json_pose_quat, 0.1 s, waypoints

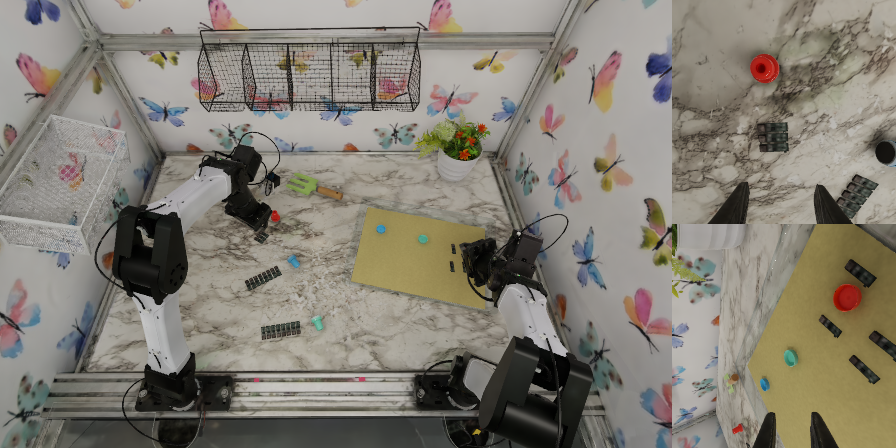R 300 -349 116, 76 17 -63, -57 -29 -77, 22. L 404 180 93, 16 -10 -98, -57 -82 -1, 44. Camera -142 -29 878, 57 0 -82, 0 -100 0
{"right": {"position": [0.300, -0.349, 0.116], "rotation": [0.314, -0.747, 0.506, -0.296], "gripper": 0.022}, "left": {"position": [0.404, 0.180, 0.093], "rotation": [0.022, 0.950, -0.298, 0.092], "gripper": 0.044}}

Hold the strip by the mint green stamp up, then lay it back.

{"right": {"position": [0.313, -0.315, 0.140], "rotation": [0.280, -0.831, 0.329, -0.350]}, "left": {"position": [0.306, 0.161, 0.099], "rotation": [0.035, 0.897, -0.435, 0.071], "gripper": 0.050}}
